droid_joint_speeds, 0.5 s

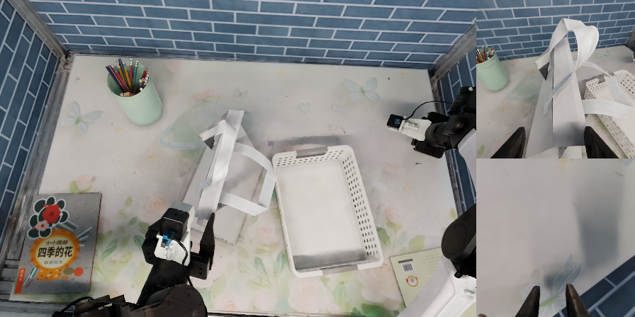R joints -19 135 108 -40 -3 -92, 521 -483 34, 39 -9 -92, 87 -28 40, 26. L joints -67 63 51 -24 -50 -30, 231 76 264, 90 -19 -38, -21 -98 1, 58. Camera 147 -1 796, 34 1 -94, 6 -100 1

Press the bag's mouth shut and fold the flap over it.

[0.07, -0.57, -0.67, 0.24, -0.13, 0.79, 0.66, -0.03, 0.06, -0.22, 0.25, -0.03, -0.02, 0.37]
